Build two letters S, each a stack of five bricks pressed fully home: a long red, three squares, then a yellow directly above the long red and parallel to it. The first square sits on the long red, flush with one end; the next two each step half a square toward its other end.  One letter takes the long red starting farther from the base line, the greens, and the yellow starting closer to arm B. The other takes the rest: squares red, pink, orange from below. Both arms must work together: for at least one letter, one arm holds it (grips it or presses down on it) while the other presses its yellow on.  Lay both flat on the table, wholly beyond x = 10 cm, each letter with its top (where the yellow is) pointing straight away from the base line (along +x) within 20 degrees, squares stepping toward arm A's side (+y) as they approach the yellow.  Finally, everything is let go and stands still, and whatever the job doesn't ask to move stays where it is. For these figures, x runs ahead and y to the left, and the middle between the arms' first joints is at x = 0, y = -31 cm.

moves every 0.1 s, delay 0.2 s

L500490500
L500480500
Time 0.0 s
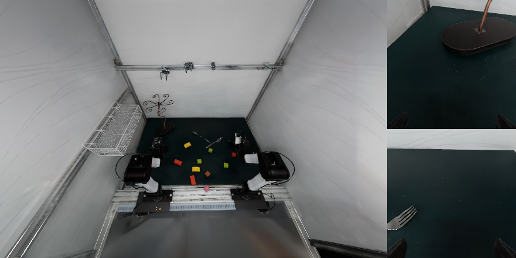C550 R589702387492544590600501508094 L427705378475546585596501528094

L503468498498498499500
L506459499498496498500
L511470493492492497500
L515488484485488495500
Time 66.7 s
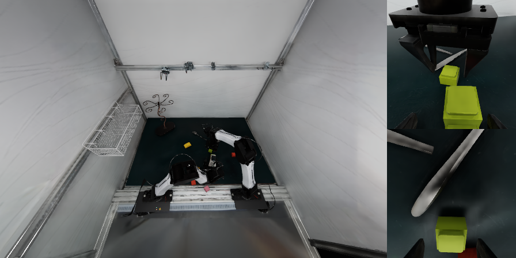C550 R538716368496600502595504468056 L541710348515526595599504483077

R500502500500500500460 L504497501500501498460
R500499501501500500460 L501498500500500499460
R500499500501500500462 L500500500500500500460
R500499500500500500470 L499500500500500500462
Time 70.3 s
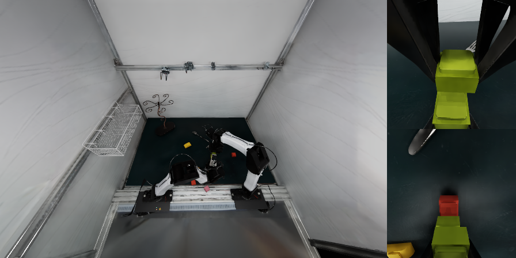C550 R541700353496600502599504485031 L543709348518525595598500482031

R498499499
hold
hold
hold
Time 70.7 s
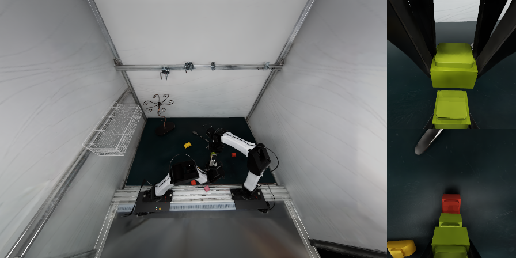C550 R541699353495600504599505487031 L543709348518525595598500482031

R499503500
R498506500498500500490
R498508501
R499511500
R499514501
R500515500
R500514499497500499490
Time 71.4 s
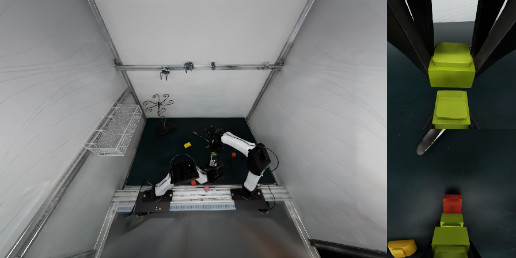C550 R540699353494600504599506488031 L543709348518525595598500482031

R501513499497500499490
R501512499497500499490
R501512499497500498490
R502512499497501498490
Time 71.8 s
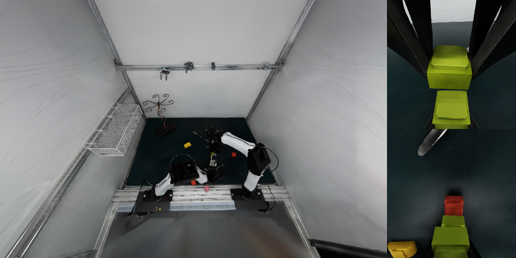C550 R540700353494600504599507488031 L543709348518525595598500482031

R502512499497501498490
R502510499497501498490
R501507499
R500502499
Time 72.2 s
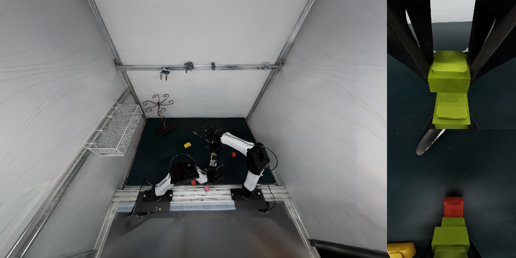C550 R540702353495600502599505488031 L543709348518525595598500482031

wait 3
R500501500
R500503500499500500490
R501505500
R501507499498500499490
R501509498498500498490
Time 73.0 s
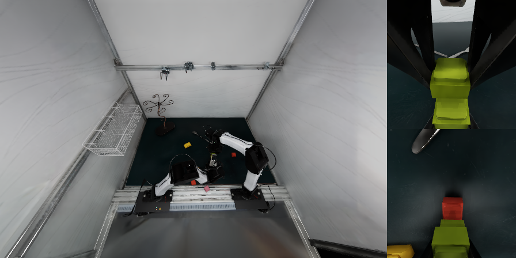C550 R540703353495600501599505488031 L543709348518525595598500482031

R501510498497500498490
R501509499497500498490
R501510499497500498490
R501510499497500498490
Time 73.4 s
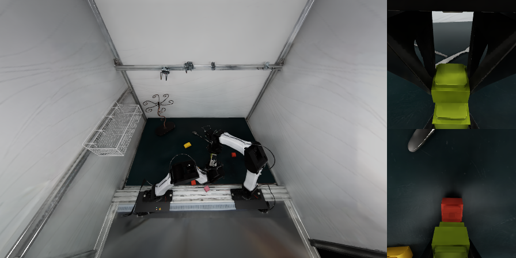C550 R540704353496600500599504488031 L543709348518525595598500482031

R501510498497500498490
R501510498498500498490
R501510498498500498490
R501510498498500498490
R501510499497500498490
R501509499498500498490
R501509499498500498490
R501509498
R502509499
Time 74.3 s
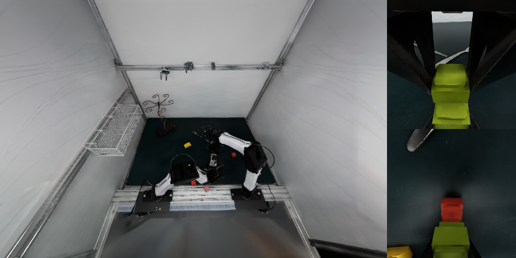C550 R540704353497600499599503488031 L543709348518525595598500482031

R502509499
R501509499
R501509498
R501506499
R501504500
R501497500
R500491500
R500493502500500500490
R500496503502500501490
R500495502
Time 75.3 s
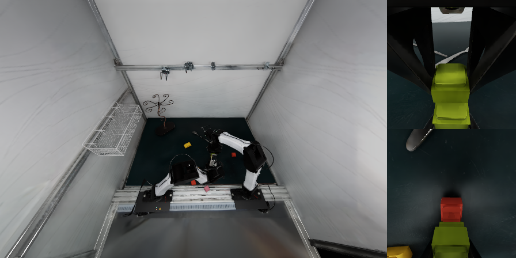C550 R540704353498600498599502488031 L543709348518525595598500482031

R499493502
R500493501
R500493501
R499493502
R499493502
R499493502
R499493502
R499493502
R499493502
R499494502
R500494502
R500496502
R500498501
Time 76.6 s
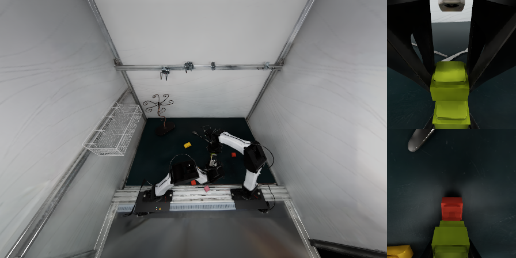C550 R540703353497600499599503488031 L543709348518525595598500482031

hold
hold
hold
R501499500
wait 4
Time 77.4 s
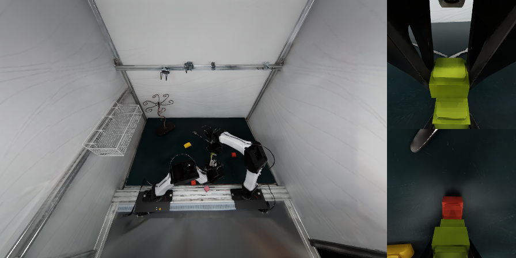C550 R540703353496600500599503488031 L543709348518525595598500482031

hold
R501503500
R501504499499500499490
R501506499
R501508499497500499490
R501511498497500498490
R502513498496500498490
R502515497495500497490
R502517497495500497490
R502517497495500497490
R502515497495500497490
R502513498496500498490
R502512498496500498490
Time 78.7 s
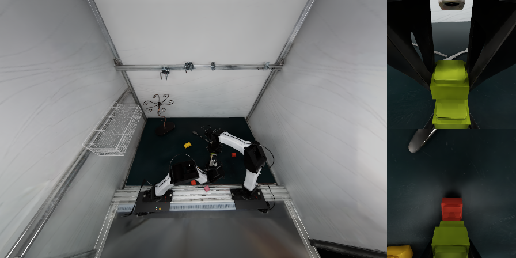C550 R540703353497600499599502488031 L543709348518525595598500482031

R502512498496500498490
R502512498496500498490
R501510498497500498490
R501509498497500499490
R501509498
